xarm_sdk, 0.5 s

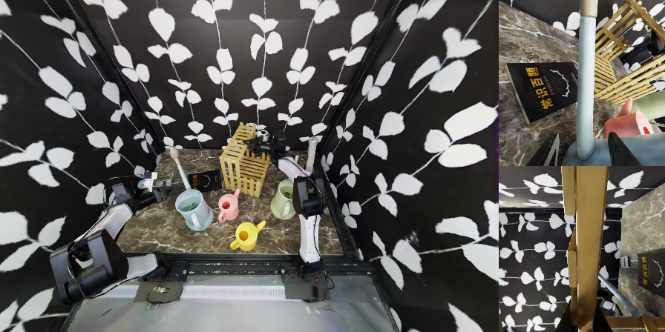R 537 -41 275, 30 95 -1, -1 -1 -100, 13. L 324 316 160, 69 -64 -35, -33 -70 64, 48. Camera -55 -58 799, 64 -1 -77, 0 -100 1
right.set_servo_cartesian([537.2, -41.4, 275.3, -90.7, 0.4, -17.6])
right.set_gripper_position(117)
left.set_servo_cartesian([323.8, 315.8, 160.1, 118.6, -43.4, 26.4])
left.set_gripper_position(439)

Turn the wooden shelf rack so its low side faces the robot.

right.set_servo_cartesian([557.4, -80.1, 322.5, -88.2, -2.2, -30.7])
right.set_gripper_position(0)
left.set_servo_cartesian([323.8, 315.8, 160.1, 118.6, -43.5, 26.4])
left.set_gripper_position(442)
